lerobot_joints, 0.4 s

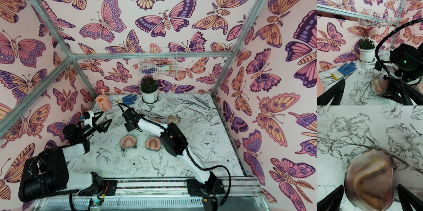R joints 52 142 120 -37 13 16, 399 141 35, 47 25 -85, 52 -86 3, 95. L joints 22 84 24 62 63 -5, 352 286 210, 76 -65 4, -65 -76 5, 95. Camera -49 -48 798, 64 0 -77, -1 -100 -1
{"right_j1.pos": 52.2, "right_j2.pos": 142.3, "right_j3.pos": 119.9, "right_j4.pos": -37.3, "right_j5.pos": 13.0, "right_j6.pos": 16.4, "right_grip.pos": 100, "left_j1.pos": 22.4, "left_j2.pos": 83.9, "left_j3.pos": 24.3, "left_j4.pos": 62.1, "left_j5.pos": 62.9, "left_j6.pos": -4.7, "left_grip.pos": 100}

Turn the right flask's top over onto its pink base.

{"right_j1.pos": 49.3, "right_j2.pos": 134.5, "right_j3.pos": 118.4, "right_j4.pos": -45.1, "right_j5.pos": 12.3, "right_j6.pos": 19.7, "right_grip.pos": 100, "left_j1.pos": 20.7, "left_j2.pos": 82.1, "left_j3.pos": 25.9, "left_j4.pos": 54.6, "left_j5.pos": 64.9, "left_j6.pos": -10.2, "left_grip.pos": 100}
